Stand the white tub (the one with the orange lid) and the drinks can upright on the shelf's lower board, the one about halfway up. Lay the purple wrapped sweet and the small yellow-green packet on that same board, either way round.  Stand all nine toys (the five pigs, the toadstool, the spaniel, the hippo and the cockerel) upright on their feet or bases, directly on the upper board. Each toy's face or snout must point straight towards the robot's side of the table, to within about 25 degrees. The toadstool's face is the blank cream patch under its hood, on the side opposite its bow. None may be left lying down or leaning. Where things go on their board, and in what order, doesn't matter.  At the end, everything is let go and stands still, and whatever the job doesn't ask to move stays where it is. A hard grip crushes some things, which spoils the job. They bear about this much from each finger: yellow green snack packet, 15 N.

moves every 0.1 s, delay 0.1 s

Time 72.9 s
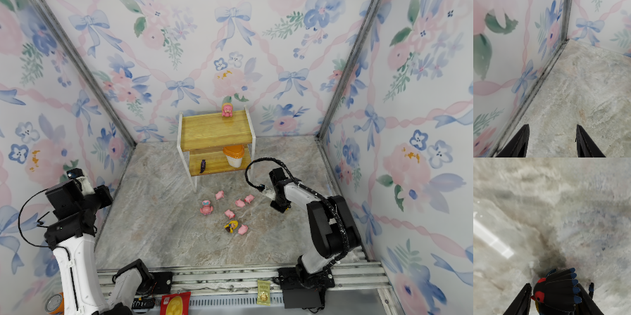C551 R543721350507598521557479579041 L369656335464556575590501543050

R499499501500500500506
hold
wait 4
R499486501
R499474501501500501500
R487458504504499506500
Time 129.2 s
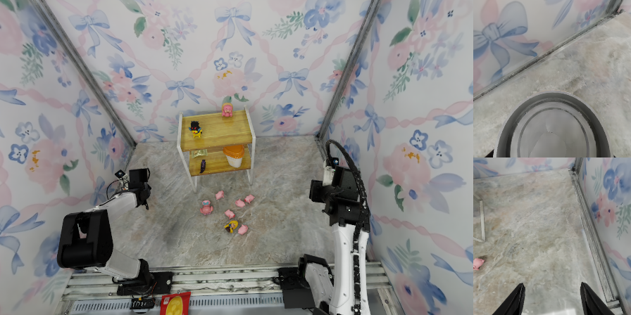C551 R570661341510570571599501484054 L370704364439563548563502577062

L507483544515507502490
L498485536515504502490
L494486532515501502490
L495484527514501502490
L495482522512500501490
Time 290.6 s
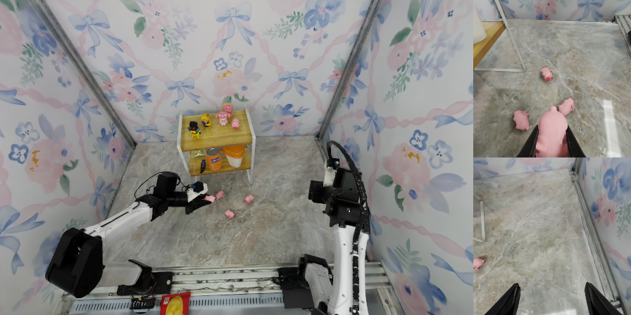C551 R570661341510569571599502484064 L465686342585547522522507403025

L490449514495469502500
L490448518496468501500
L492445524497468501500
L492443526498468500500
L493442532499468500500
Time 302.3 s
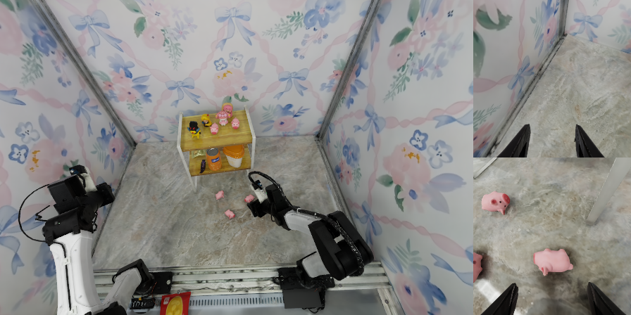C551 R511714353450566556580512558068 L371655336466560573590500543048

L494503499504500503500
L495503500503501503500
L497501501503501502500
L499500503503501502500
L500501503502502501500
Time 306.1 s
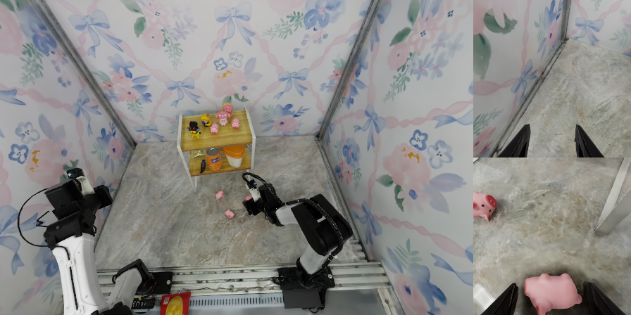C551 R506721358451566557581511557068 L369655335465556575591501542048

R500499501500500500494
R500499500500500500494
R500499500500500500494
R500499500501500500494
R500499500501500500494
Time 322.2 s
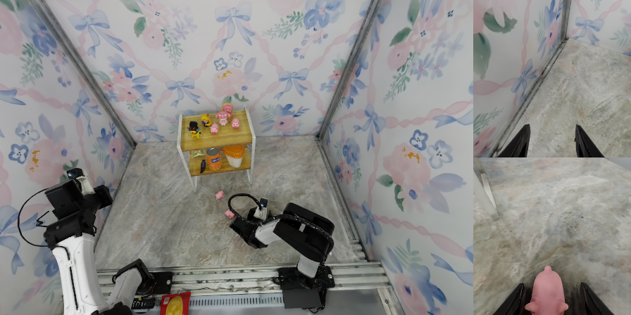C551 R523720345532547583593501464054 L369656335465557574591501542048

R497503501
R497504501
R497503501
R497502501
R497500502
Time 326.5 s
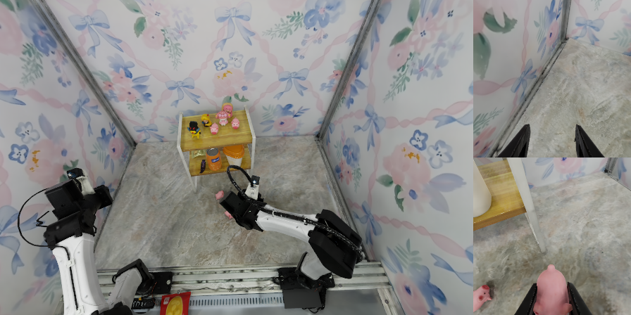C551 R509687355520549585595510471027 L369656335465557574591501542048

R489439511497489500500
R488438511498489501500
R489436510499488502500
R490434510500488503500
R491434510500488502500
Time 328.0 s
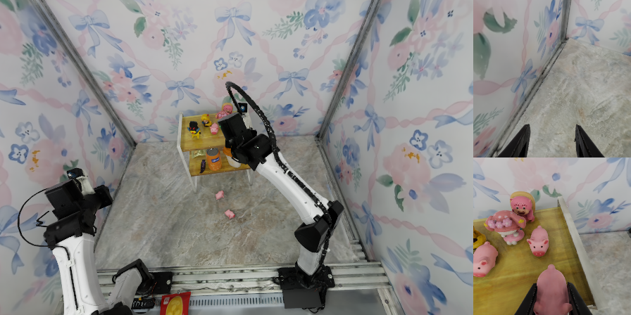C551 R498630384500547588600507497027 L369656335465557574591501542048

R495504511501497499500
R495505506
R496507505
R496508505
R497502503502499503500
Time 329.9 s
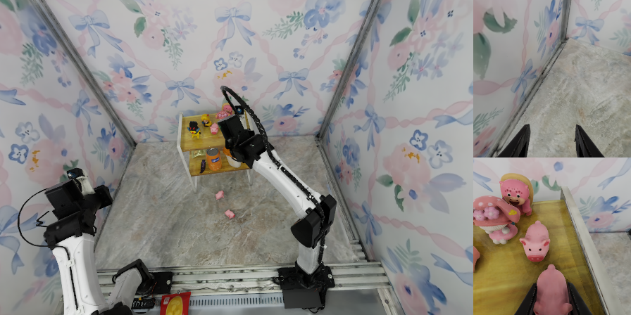C551 R498637388501549587600501498027 L369656335465557574591501542048

hold
hold
hold
R501500499500500500522
R501500499500500500522
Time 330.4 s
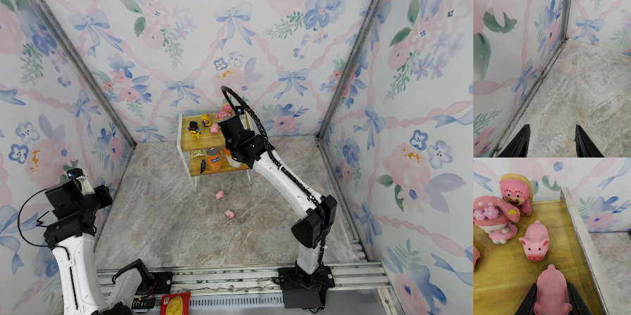C551 R498638388501549587600501498031 L369656335465557574591501542048

R500499500500500501512
R499497500
R499497500
R499497500
R499497500
R499497500
R499497500
R499497500
R499497500
R499497501
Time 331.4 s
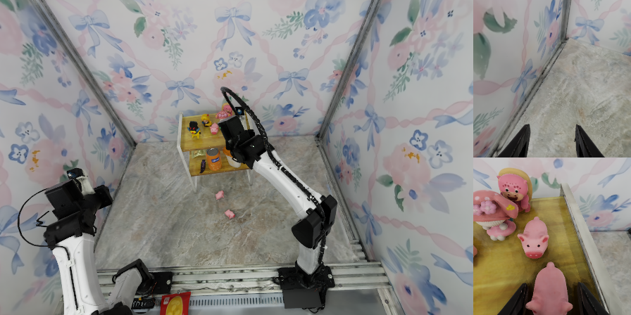C551 R498638388501550587600500498048 L369656335465557574591501542048

R500497501
R500497501
R500497500
R500497501
R500497501
R500497501
R500498501
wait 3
R499492494
R497484488
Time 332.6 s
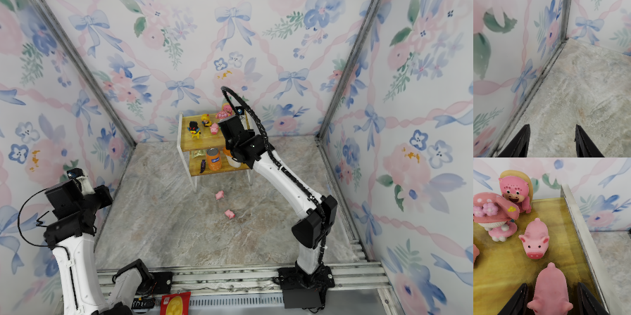C551 R498638388501550587600501498048 L369656335465557574591501542048

R497477480500499499500
R498477474
R496491471495495491500
R495503470492491486500
R494514474489487481500
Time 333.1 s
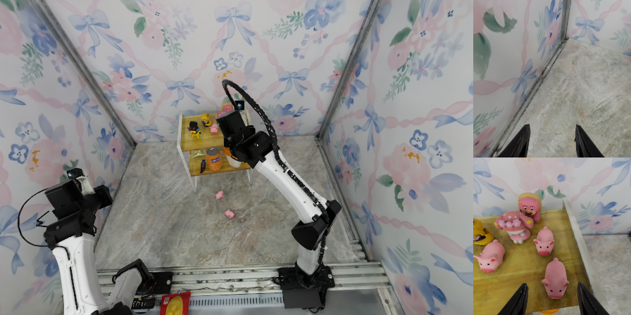C551 R496627381497548588600503501048 L369656335465557574591501542048

R492521476488484479500
R489524478488481478500
R487527479487479478500
R486528479487477478500
R486527478488476479500
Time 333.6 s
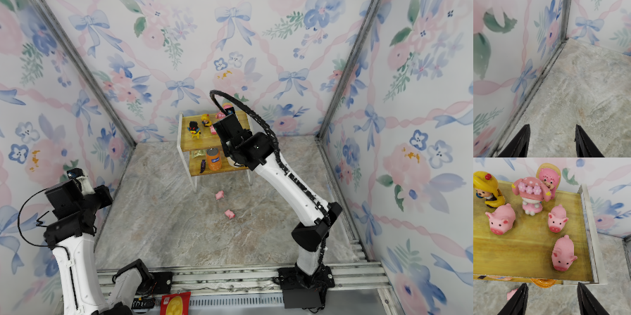C551 R494632374493558581597485519048 L369656335465557574591501542048

R486528479488476479500
R486529478488475479500
R487532478488475478500
R488534479488475478500
R488537479488476478500
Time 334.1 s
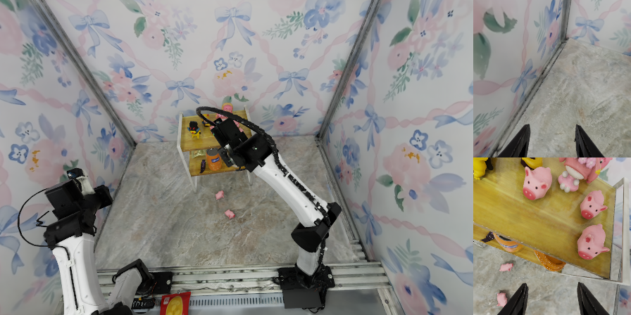C551 R491637367486568572584469545048 L369656335465557574591501542048

R488540479488476477500
R489542479488475477500
R490543480488475477500
R491544481488475476500
R491543481488475477500
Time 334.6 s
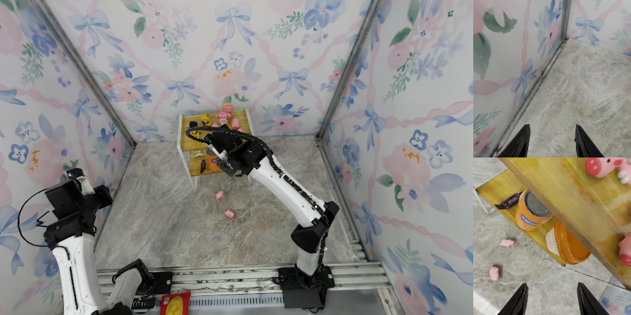C551 R488646361484576562561458567048 L369656335465557574591501542048

R491545481488475476500
R492549481487475476500
R492552481487475475500
R493552481487475475500
R495551481487475475500
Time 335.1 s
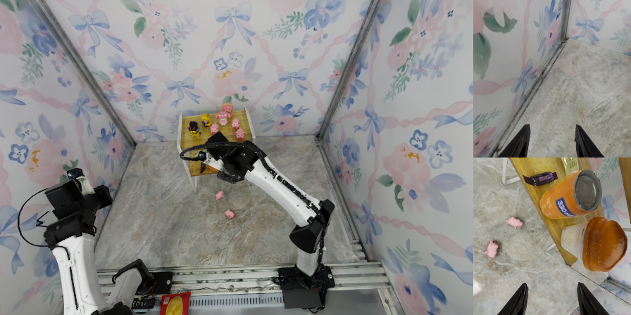C551 R486654356486584553532454582048 L369656335465557574591501542048

R496550481487475475500
R498551481486475475500
R498551480486475475500
R499552479486475476500
R500552478486475476500
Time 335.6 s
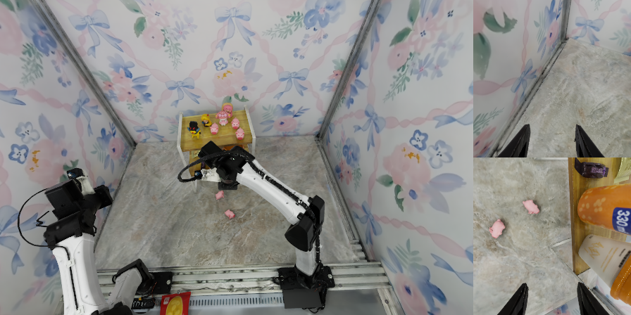C551 R485665351493590543500457590048 L369656335465557574591501542048

R501552478486475476500
R500552478486475476500
R501553477485475475500
R501554477485475475500
R502555477485475475500
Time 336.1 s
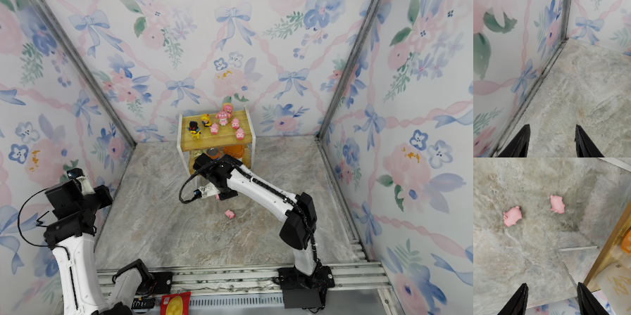C551 R484678347501594535468468589048 L369656335465557574591501542048

R504555477485476474500
R505555477486476474500
R506556477486476474500
R506555478488477474500
R505551481489479477500
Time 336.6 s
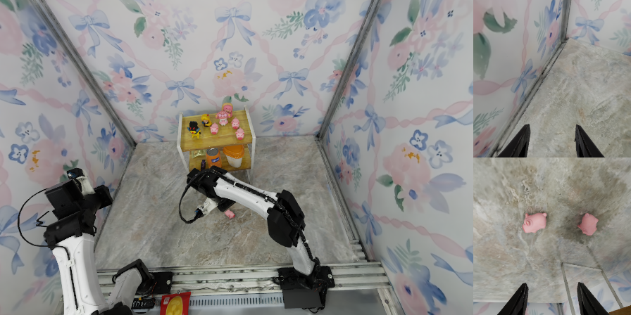C551 R482693341514595527441487580048 L369656335465557574591501542048

R506546483491482479500
R508534486492487483500
R508530488494489485500
R508529489495490486500
R508530489495490486500
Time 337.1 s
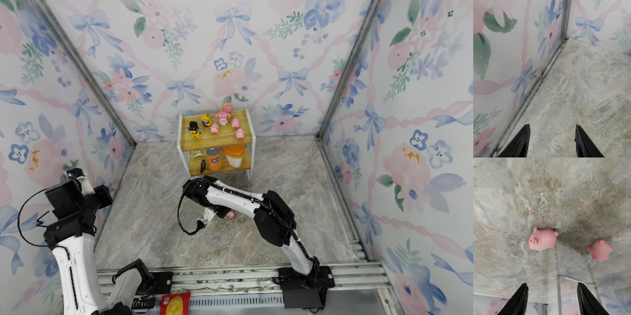C551 R480702339521594526429496570048 L369656335465557574591501542048

R509531488494491486500
R509529488494492486500
R510528488494492486500
R510527487494492486500
R510527487494492486500
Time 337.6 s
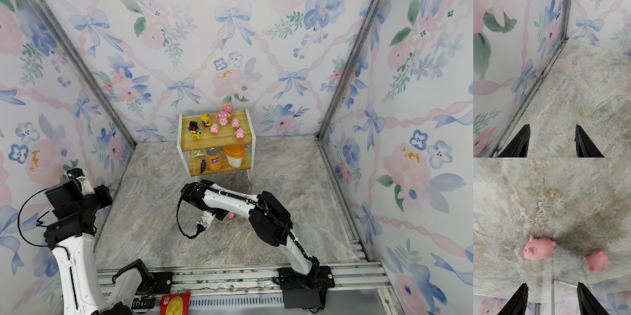C551 R478706339523593528425498566048 L369656335465557574591501542048

R512525488494493487500
R513523488494494487500
R515520488494495488500
R515519488494496488500
R515519487494496488500
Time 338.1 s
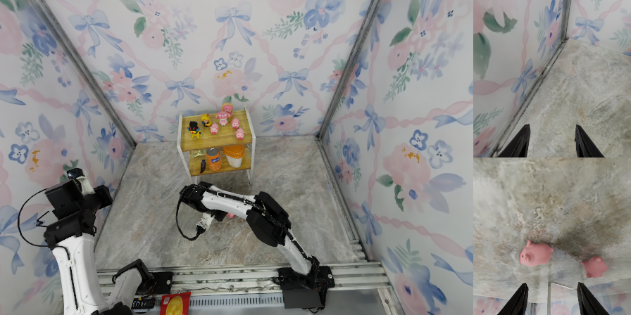C551 R477708339523593529423499563048 L369656335465557574591501542048

R515519487494496488500
R514517488494497489500
R511510491496498492500
R508502495498499495500
R505498498
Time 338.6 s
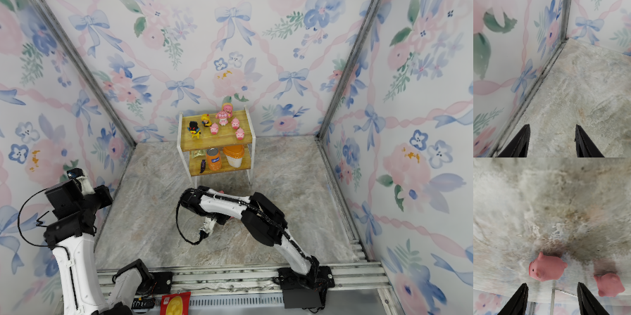C551 R480713336531592526421509561048 L369656335465557574591501542048

R502498499
R501498500
hold
hold
hold
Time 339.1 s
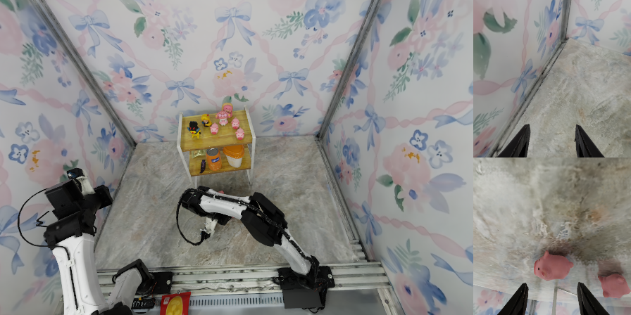C551 R481713335533591525421511561048 L369656335465557574591501542048

R499499501
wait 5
R502506503500500501521
R504512506500500501521
R506515507500500501511
R504514509
R501509509
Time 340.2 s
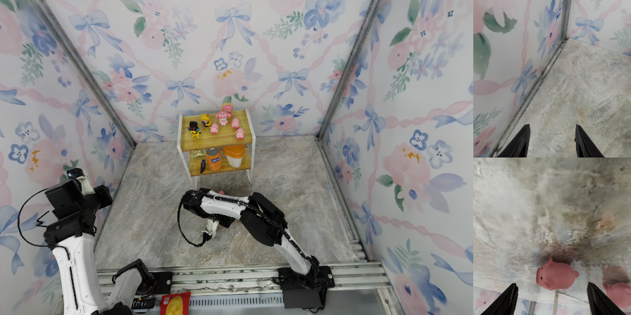C551 R483716335534591525421513559068 L369656335465557574591501542048

R500508509
R500508508
R502510507
R503510507
R503510507
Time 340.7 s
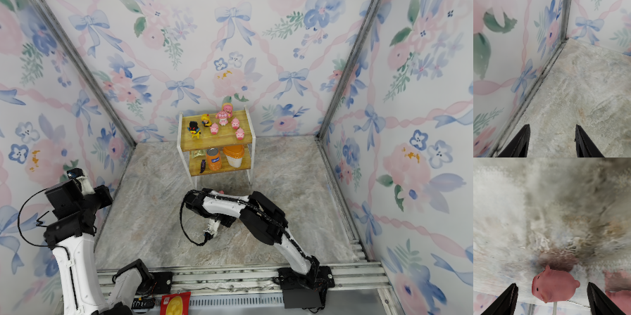C551 R484719336533591525420512559068 L369656335465557574591501542048

R502509507
R500507506
R500505505
R500504505
R501504504
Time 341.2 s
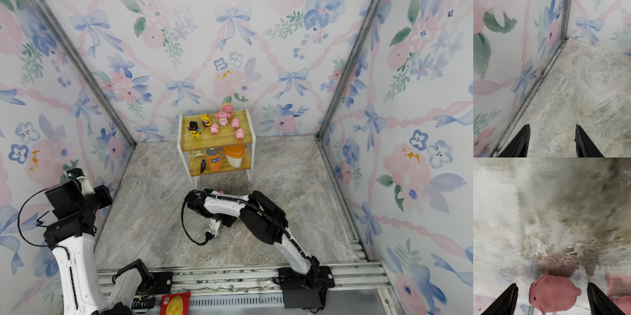C551 R484721337532591525420511559068 L369656335465557574591501542048

R501503504
R501503504
R501503503
R501503502
R500502501
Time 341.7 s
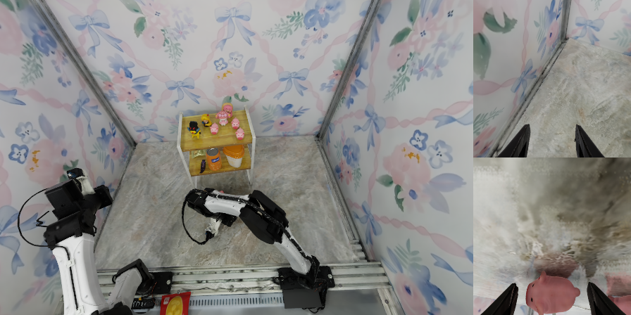C551 R484721338532591526421511560068 L369656335465557574591501542048

hold
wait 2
R500501500500500500495
R500501500500500500495
R500500500500500500494
R500500500500500500494
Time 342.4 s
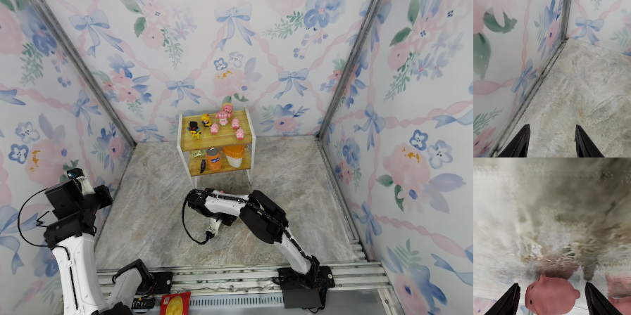C551 R484722338531591526421510560063 L369656335465557574591501542048

R500500500500500500494
R500500500500500500494
R500500500500500500494
R500500500500500500494
R500500500500500500494
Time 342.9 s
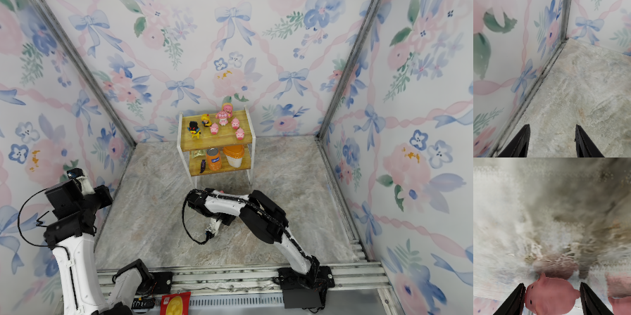C551 R484722338531591526421510560052 L369656335465557574591501542048

R500500500500500500494
R500500500500500500494
R500500500500500500494
R500500500500500500494
R500500500500500500494
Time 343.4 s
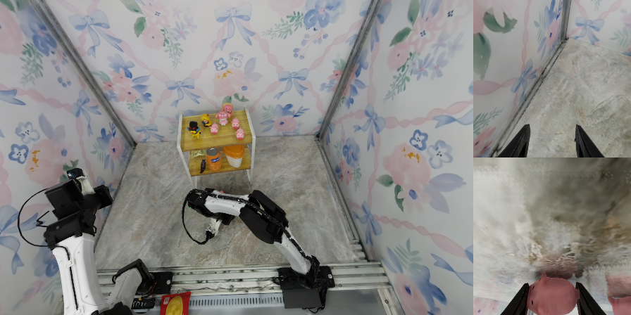C551 R484722338531591526421510560044 L369656335465557574591501542048

R500500500500500500495
R500500500500500500507
hold
hold
hold
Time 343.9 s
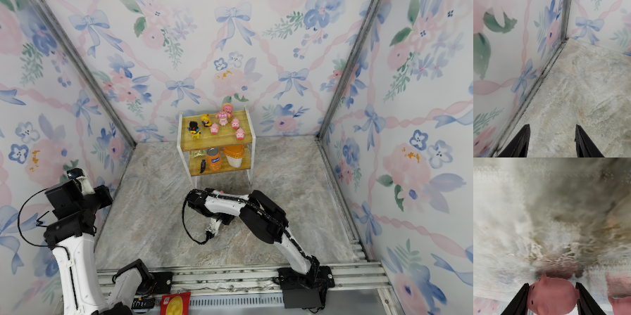C551 R484722338531591526421510560044 L369656335465557574591501542048

hold
R499490499
R498480498
R497474498499502505500
R497470498498506509500
R497475496497509516500
R495476496497512522500
R493480496497514526500
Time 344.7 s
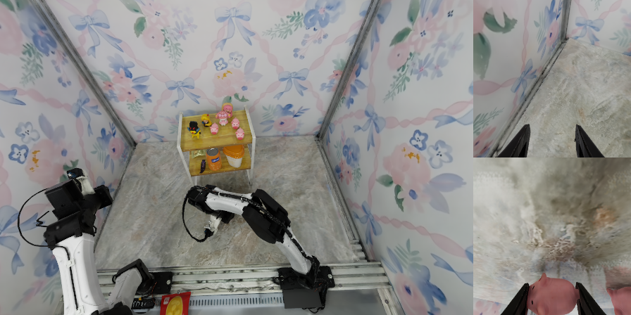C551 R484718338528594522423508563044 L369656335465557574591501542048

R488485496497515528500
R483489497497514529500
R480489497497514530500
R478487498496513531500
R477485499496513533500
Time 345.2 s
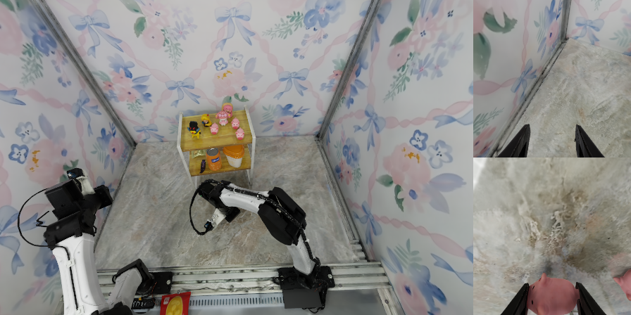C551 R485717337506599514434494575044 L369656335465557574591501542048

R475484500496513533500
R475483500496512533500
R473482501496512534500
R473481501495511534500
R473479502495510534500
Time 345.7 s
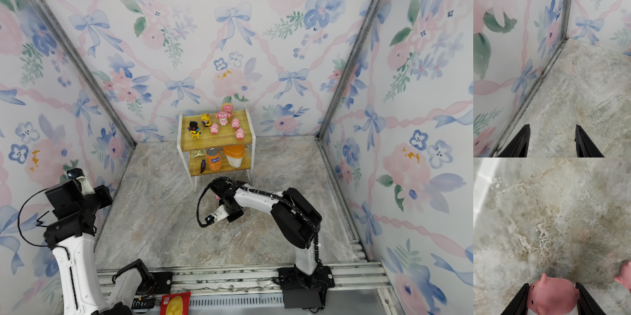C551 R482717336479597507450483585044 L369656335465557574591501542048

R472477502495510535500
R473476502494509535500
R475474502493508535500
R475472503493507535500
R477471503493507535500
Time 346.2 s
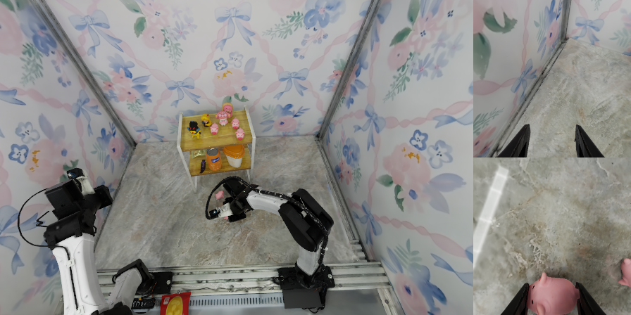C551 R480718335452588501468481593044 L369656335465557574591501542048

R478469504493506535500
R479468505493506535500
R480468509493506535500
R481468510493506535500
R483472514492506534500
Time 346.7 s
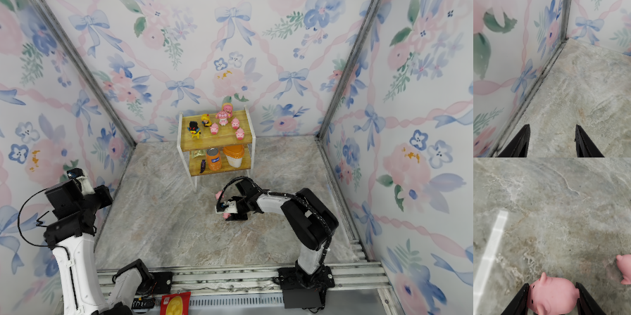C551 R478717337428569499486487598044 L369656335465557574591501542048

R486478515491505532500
R487488513490504528500
R487492509492502524500
R487487505496500519500
R487486502500498515500
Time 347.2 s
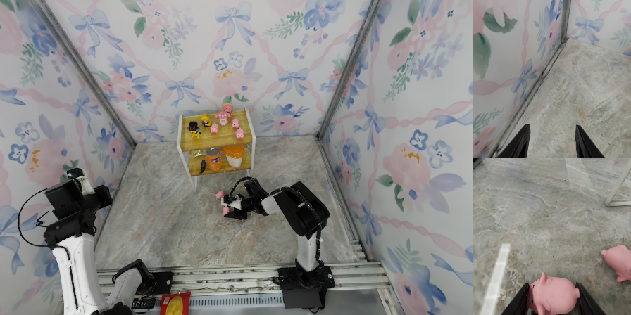C551 R477719341413549499499500600044 L369656335465557574591501542048

R487485501502497512500
R489490500502497509500
R490494498501497507500
R491494498502498506500
R492494498501498506500
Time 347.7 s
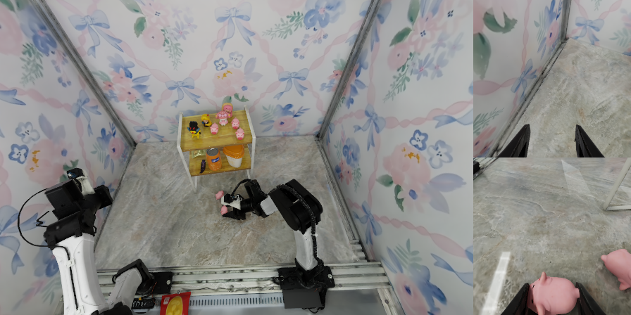C551 R475720342410543499500501600044 L369656335465557574591501542048

R493495497500498504500
R495496496499498503500
R496498496499499502500
R496499496498499501500
R496499496
R496499496
R496499496
R496499496
R497499496
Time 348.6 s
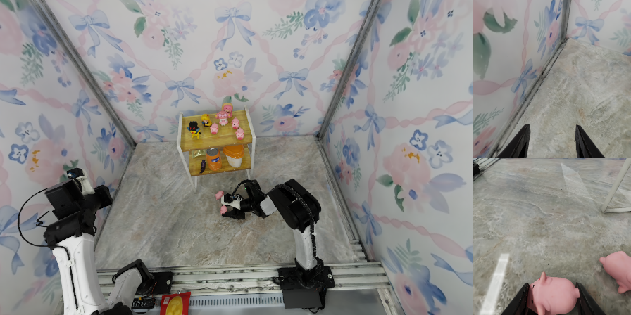C551 R474720343409541500500500600044 L369656335465557574591501542048

R497499496
R498499497
R499499498
hold
hold
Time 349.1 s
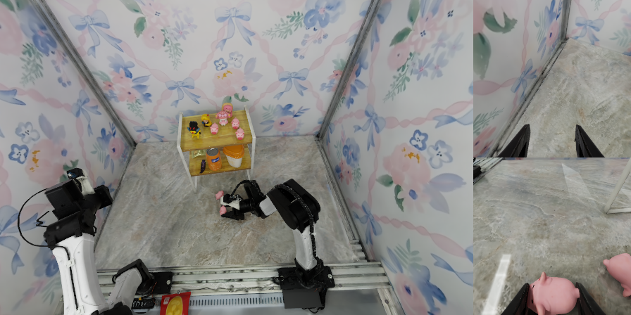C551 R474720342409541499499502600044 L369656335465557574591501542048

hold
R500499499500500500521
R500499499500500500521
R500499500500500500512
R500498501
R500498501
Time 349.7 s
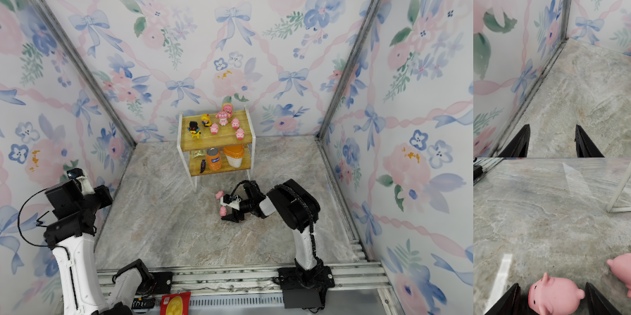C551 R474720341409541498499503600064 L369656335465557574591501542048

R500498501
R500497502
R500498501
R500498501
R500498501
R500498501
R500498501
R500498501
R500498501
R500498501
R500498501
R500498501
R500498502
R500498502
R507489503
R514481504
R522471502501501500500
R529467500500502498500
R521475496496507494500
R509484494494512490500
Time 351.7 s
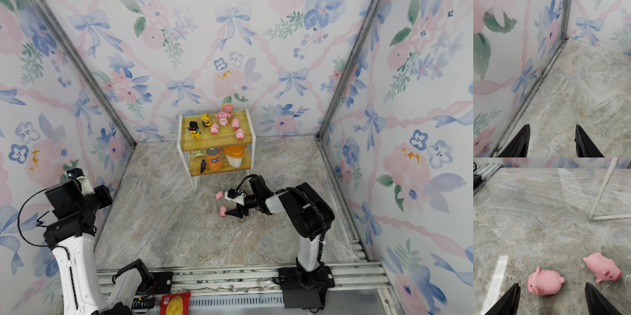C551 R479709344409540503503499600064 L369656335465557574591501542048

R502494496492518488500
R499498499491522487500
R501498505491527489500
R502496509492529490500
R504497509493531492500
